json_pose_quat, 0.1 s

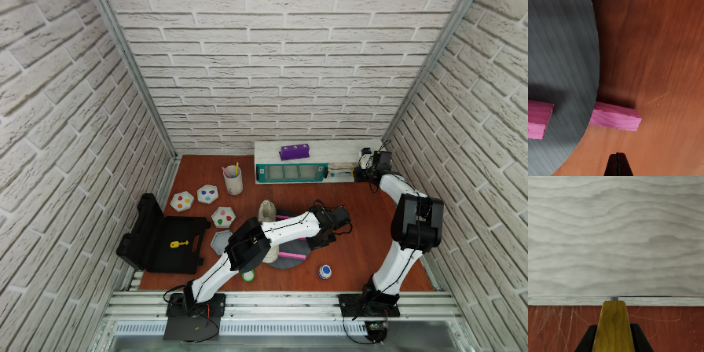R 520 -373 112, 70 3 -71, 4 -100 0, 22. L 208 -157 48, 9 -20 -98, 22 -95 22, 0. Camera -117 65 879, 63 0 -78, 0 -100 0
{"right": {"position": [0.520, -0.373, 0.112], "rotation": [0.008, -0.925, -0.018, -0.380], "gripper": 0.022}, "left": {"position": [0.208, -0.157, 0.048], "rotation": [0.106, 0.987, 0.117, 0.035], "gripper": 0.000}}

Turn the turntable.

{"right": {"position": [0.516, -0.373, 0.100], "rotation": [0.008, -0.926, -0.016, -0.377], "gripper": 0.000}, "left": {"position": [0.205, -0.160, 0.042], "rotation": [0.102, 0.987, 0.121, 0.029]}}
